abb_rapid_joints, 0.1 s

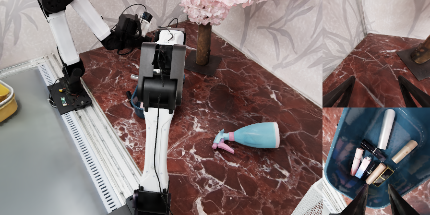R joints 52 121 101 -66 -7 -29, 247 40 78, -6 14 -99, 99 -15 -8, 45. L joints 0 87 23 40 -18 -7, 379 353 90, 86 30 -40, 32 -95 -2, 93. Camera -127 -553 738, 36 59 -72, 85 -52 0
T_ROB_R: MoveAbsJ [52.1,121.3,100.8,-65.6,-7.3,-29.4], vmax, fine, tool0;
T_ROB_R: g_MoveTo 44.7;
T_ROB_L: MoveAbsJ [0.1,87.4,22.9,39.7,-17.9,-6.8], vmax, fine, tool0;
T_ROB_L: g_MoveTo 92.6;

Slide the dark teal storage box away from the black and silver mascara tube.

T_ROB_R: MoveAbsJ [49.2,114.4,97.1,-57.0,-9.6,-19.7], vmax, fine, tool0;
T_ROB_R: g_MoveTo 45.8;
